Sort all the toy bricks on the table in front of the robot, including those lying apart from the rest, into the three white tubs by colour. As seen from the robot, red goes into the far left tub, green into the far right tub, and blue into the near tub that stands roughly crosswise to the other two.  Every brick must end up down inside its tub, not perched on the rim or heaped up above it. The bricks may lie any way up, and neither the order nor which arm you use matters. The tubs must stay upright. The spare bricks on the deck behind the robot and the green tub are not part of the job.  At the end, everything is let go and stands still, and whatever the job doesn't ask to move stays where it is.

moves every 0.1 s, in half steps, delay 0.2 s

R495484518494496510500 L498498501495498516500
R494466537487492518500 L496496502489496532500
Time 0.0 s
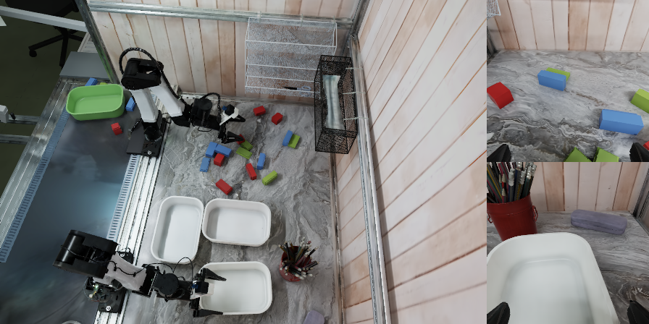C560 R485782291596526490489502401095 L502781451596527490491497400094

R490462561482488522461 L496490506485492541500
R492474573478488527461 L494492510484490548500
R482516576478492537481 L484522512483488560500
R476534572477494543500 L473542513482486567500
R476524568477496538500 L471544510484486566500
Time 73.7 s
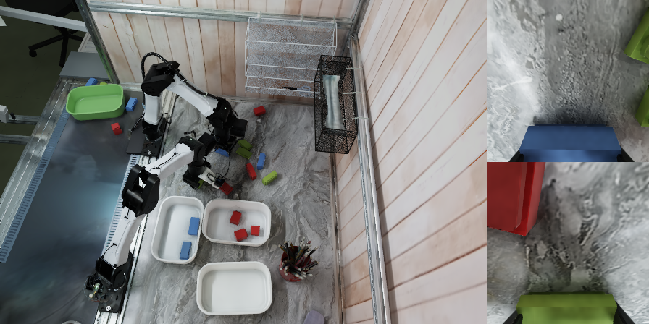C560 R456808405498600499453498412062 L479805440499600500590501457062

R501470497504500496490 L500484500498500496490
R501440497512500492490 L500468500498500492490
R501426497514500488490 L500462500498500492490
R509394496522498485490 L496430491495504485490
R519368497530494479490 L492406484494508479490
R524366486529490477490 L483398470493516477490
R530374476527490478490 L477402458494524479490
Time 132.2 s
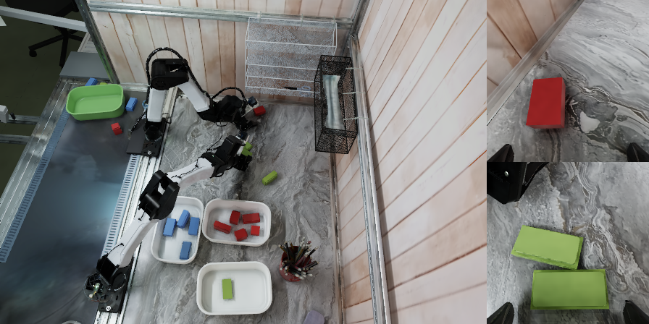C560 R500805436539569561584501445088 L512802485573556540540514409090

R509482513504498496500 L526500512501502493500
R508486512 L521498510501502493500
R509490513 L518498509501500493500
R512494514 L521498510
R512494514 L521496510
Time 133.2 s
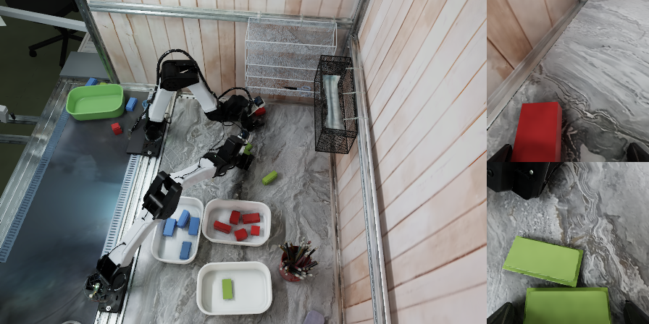C560 R502807439540566563584501446088 L520806488574554540539513409090

L502496504
L502496504
L502496504
L502496504
hold
hold
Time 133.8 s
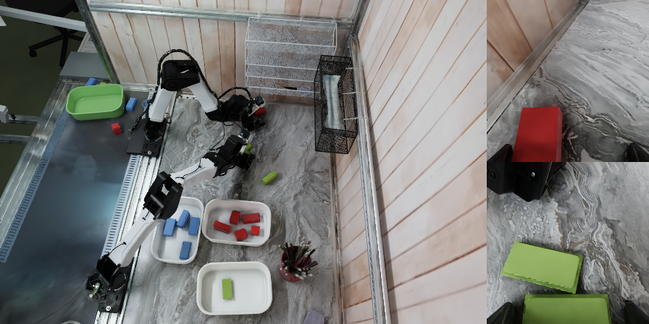C560 R503807440541566563584501446088 L520805488575553540539513409090

hold
hold
L497504499
L497504499
L497504499
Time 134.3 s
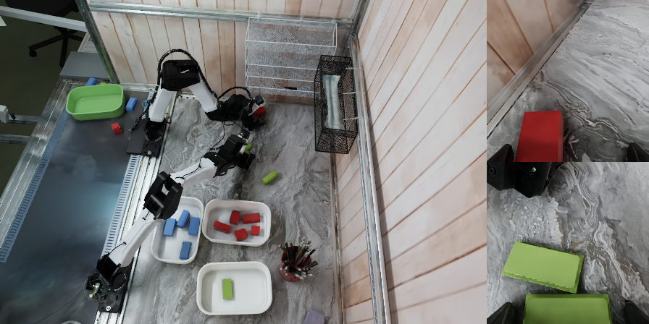C560 R503807440540566563584501446088 L521805489575552540540513409090

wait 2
R499500498500500500492 L497506499
R499500498500500500492 L497508499
R499500498500500500464 L497508499499500503460
R499500498500500500468 L497506499499500503460
R499500498500502500484 L498502501500500500460
R499500498500502500487 L498502501500500500466
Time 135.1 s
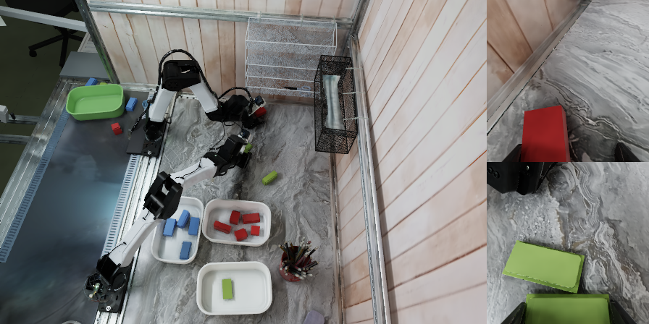C560 R503807440540566563584501446063 L521806489575553540540513409061

R499502498500502500487 L499502498498500501476
R499500498500500500487 L497504499499500503484
L498502501499500503484
L498502501499500503484
hold
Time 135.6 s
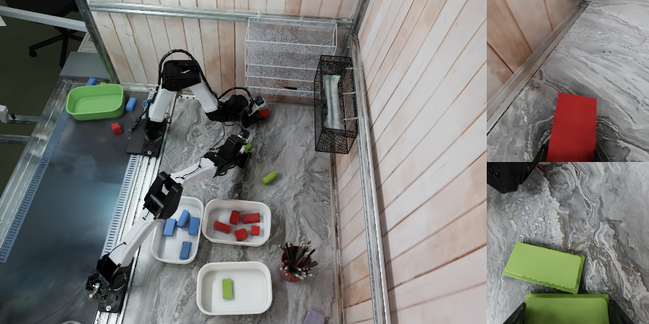C560 R503807440540566564584501446062 L521806489575552540539512409034

hold
hold
hold
hold
hold
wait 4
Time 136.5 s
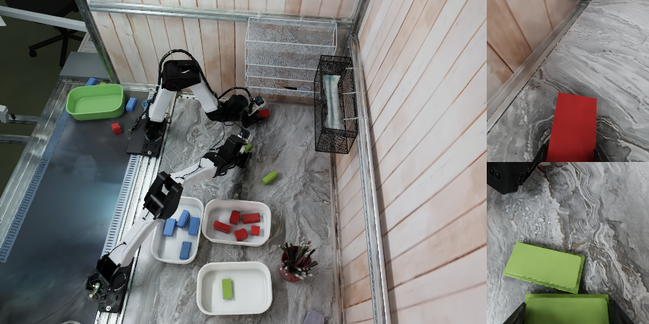C560 R503807440540566564584501446062 L521806489575553540539512409034

hold
hold
R500472496 L481488489
R500442496 L463474480
R502430495 L458470478
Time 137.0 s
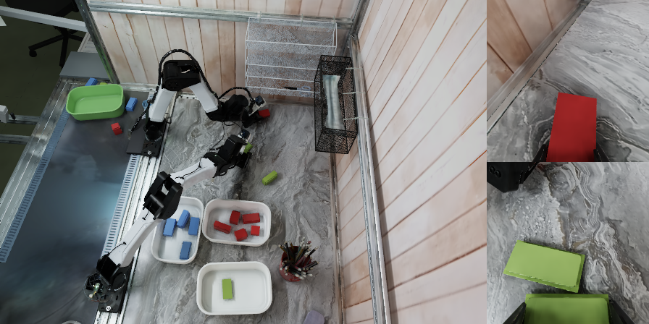C560 R502807440540566563584501446062 L521806489575553540539513409033

R507402492505500491490 L456456475
R515374490509500482490 L460444469502498490490
R522372496513498478490 L467448474502498490490
R529352477514498471490 L455436464508504494490
R533348455512496465490 L440428456516512501490
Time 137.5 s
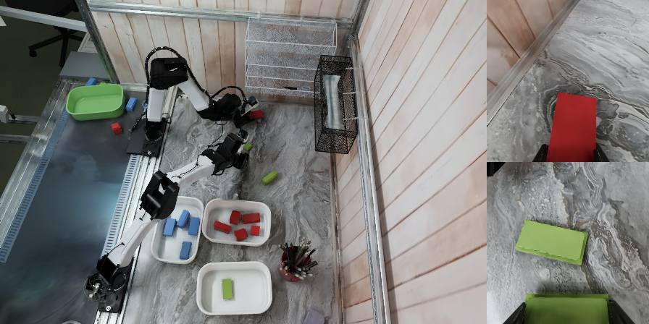C560 R498803436536573559585501447062 L511801484573557538537514408033

R532362438507496465490 L431428447522520509490
R542366437511496463490 L437434449529524513490
R545382438509496464490 L443452452529526519490
R540398440508496467490 L438468451529528523490
R537410439505496469490 L438472448530528525490
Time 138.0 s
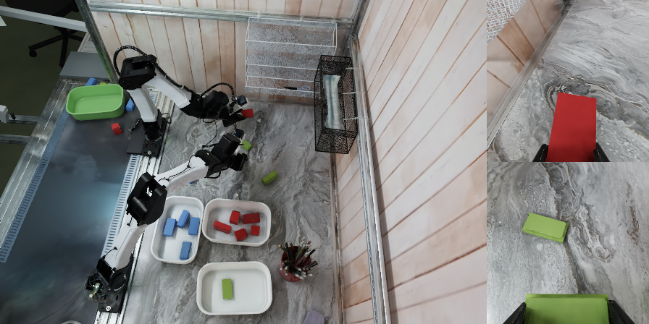C560 R497788423539572557586493450062 L500787474576555534526522406033

R534414438503494470490 L441472444529530523490
R535416436502494468490 L445474443529530523490
R533420432499494471490 L451470442529530522490
R532428429497494472490 L461460439528530520490
R530434429497492475490 L468454435526530516490
